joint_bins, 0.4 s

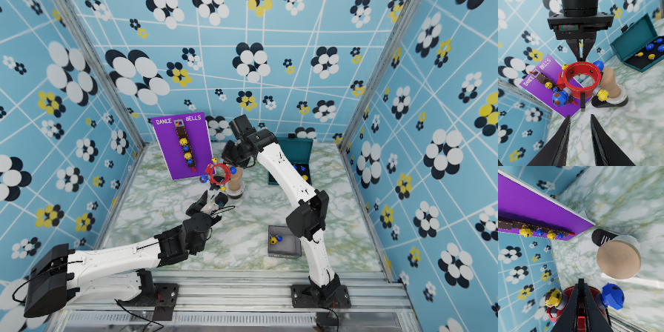R joints 35 124 137 -66 -14 56, 416 38 259, 32 54 -78, -17 -78 -61, 8. L joints -63 67 36 13 -58 25, 271 89 240, 98 -7 -18, -17 -76 -63, 29. Camera -110 -53 880, 63 1 -78, 1 -100 0

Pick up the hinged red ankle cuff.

128 128 126 130 128 128 0 127 128 128 127 127 128 78
